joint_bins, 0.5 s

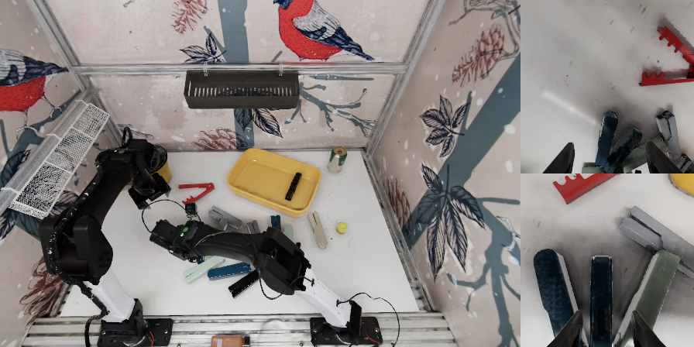R joints 69 134 114 -53 34 55, 272 149 70, 59 5 -80, 13 -99 4, 41. L joints -2 101 92 -71 1 -42, 363 289 156, 16 -1 -99, 64 -76 11, 60. Camera -128 -54 869, 65 -1 -76, -1 -100 0

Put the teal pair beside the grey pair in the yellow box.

124 134 126 139 126 123 118 128 127 128 128 128 127 168
